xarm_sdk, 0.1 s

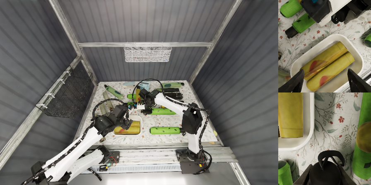R 304 8 95, 1 21 -98, 100 -2 0, 40. L 210 145 178, 47 -30 -83, -61 -79 -6, 70. Camera -53 57 795, 63 -1 -77, -2 -100 -1
right.set_servo_cartesian([304.1, 7.8, 95.5, 179.9, -12.2, 88.9])
right.set_gripper_position(374)
left.set_servo_cartesian([210.4, 144.7, 177.7, -175.7, -33.5, -39.8])
left.set_gripper_position(661)

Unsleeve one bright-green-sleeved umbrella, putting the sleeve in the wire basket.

right.set_servo_cartesian([290.4, -11.2, 151.1, 181.0, -11.0, 83.3])
right.set_gripper_position(0)
left.set_servo_cartesian([208.2, 140.4, 178.4, -175.7, -33.5, -41.3])
left.set_gripper_position(670)
